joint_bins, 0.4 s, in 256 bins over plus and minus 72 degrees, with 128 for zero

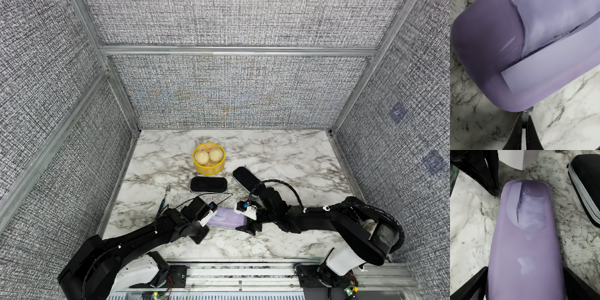R joints 44 93 30 20 -30 -25, 201 2 39, 12 79 -60, 99 -15 1, 80. L joints -42 66 28 -33 1 1, 161 159 23, 22 -22 -95, -68 -73 1, 4. Camera -121 68 877, 64 -1 -77, 0 -100 0

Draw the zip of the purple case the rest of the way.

128 128 128 127 128 128 167 149 139 135 125 143 175 0
